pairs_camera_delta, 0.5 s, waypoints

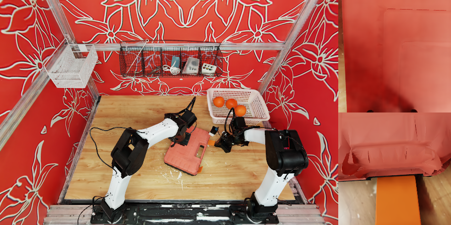R 271 187 967, -51 37 78, 46 -64 61, 0. L 60 155 920, 10 43 90, 92 30 -24, 29. Camera 876, 0 -64 -77

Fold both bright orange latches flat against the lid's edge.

R: position x=-32 y=-30 z=-11 rotation rx=+4.3 ry=-4.5 rz=+0.7 | L: position x=-1 y=+11 z=+5 rotation rx=-1.9 ry=+0.0 rz=+0.3 grip=-1
